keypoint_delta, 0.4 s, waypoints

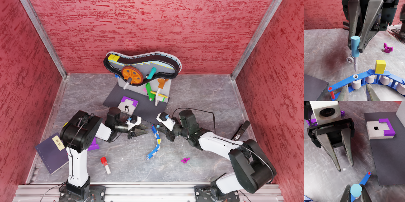R 62 848 422, -78 52 35, 41 0 91, 12. L -7 885 427, 99 16 -4, -4 -2 -100, 26. Camera 962, 2 82 57, 100 -3 0

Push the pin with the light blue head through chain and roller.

R501507501506501512496501490 L500500500500500504500500495
